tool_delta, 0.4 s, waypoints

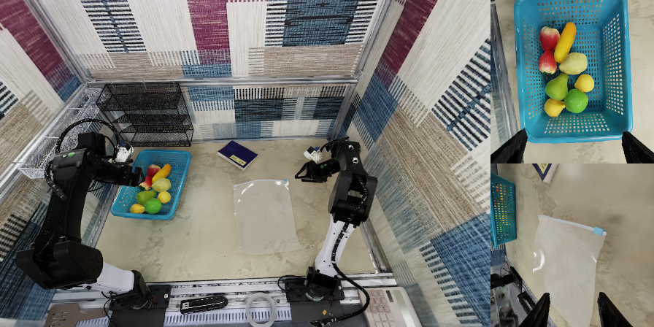R 222 755 513, -71 69 10, 70 70 14, 46. L -431 632 436, 6 91 41, 99 0 -14, 92. Camera 883, -2 79 62, 100 2 0

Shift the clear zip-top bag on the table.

R506554557534504529501 L500500500
